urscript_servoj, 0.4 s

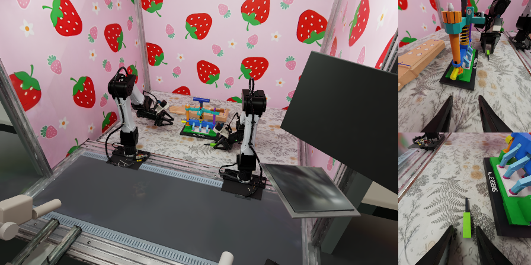R joints 14 98 32 -12 -55 -75, 205 -114 15, -8 83 -55, 100 9 -1, 41. L joints 7 90 32 -13 69 69, 261 181 81, 24 -91 -34, -97 -26 1, 44. Camera -871 -350 872, 78 25 -58, 30 -95 0
servoj([0.2427, 1.7123, 0.5557, -0.2130, -0.9640, -1.3143]) # right
rq_move(145) # right
servoj([0.1285, 1.5707, 0.5624, -0.2316, 1.1990, 1.2104]) # left
rq_move(136) # left

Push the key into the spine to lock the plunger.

servoj([0.2589, 1.7152, 0.5570, -0.1795, -0.9358, -1.2861]) # right
rq_move(144) # right
rq_move(135) # left
